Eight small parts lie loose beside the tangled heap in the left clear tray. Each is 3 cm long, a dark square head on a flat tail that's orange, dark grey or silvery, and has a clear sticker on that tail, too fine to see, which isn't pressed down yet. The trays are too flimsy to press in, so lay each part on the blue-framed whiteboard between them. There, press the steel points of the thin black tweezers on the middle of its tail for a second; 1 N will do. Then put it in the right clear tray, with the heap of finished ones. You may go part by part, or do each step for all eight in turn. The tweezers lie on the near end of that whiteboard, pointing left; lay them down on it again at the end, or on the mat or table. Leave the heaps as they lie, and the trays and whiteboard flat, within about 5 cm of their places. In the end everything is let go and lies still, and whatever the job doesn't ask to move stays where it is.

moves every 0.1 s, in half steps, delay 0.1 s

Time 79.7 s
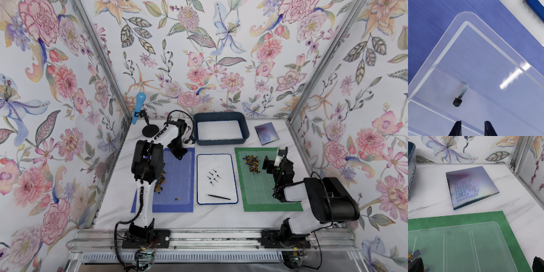C551 R602699376522529593598491480094 L468712383500600496560497420020

L489504526507536499500
L491500522507526499500
L492496520507516499500
L492494518507510499500
L492494518506506500500
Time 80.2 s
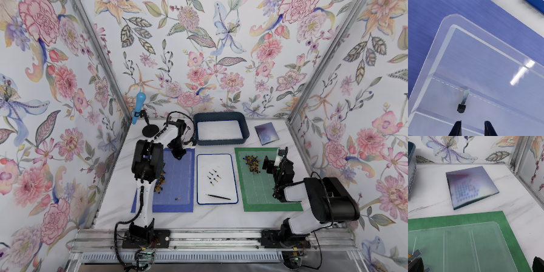C551 R602699376522529593598491480094 L468714384500600497548497412020

L491494516506504500500
L492494514506502500500
L496494514
L499494508
L502494505
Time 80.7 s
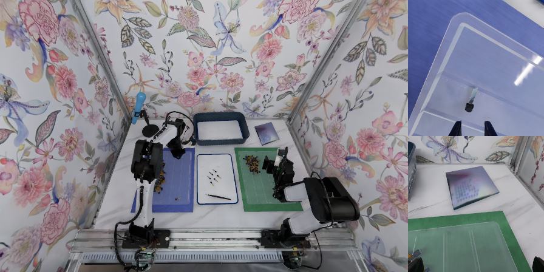C551 R602699376522529593598491480094 L467713386499600499547499411020

L501494503
L501496503
L502496501
hold
hold
